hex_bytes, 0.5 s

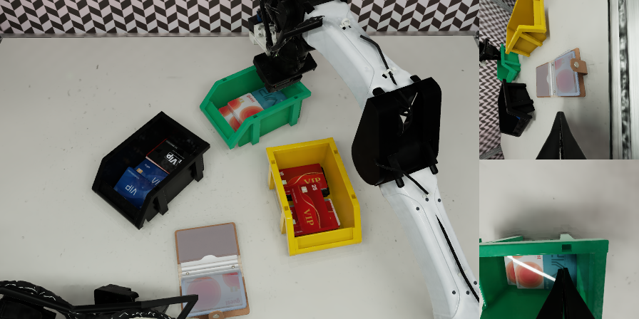R 67 656 647, -16 95 25, 87 1 50, 0. L -116 652 211, 49 65 58, 4 65 -76, 0. Camera 715, 0 81 58, 100 0 0

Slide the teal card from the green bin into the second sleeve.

7D98018968187F77F5FFF800800800800800800FFF
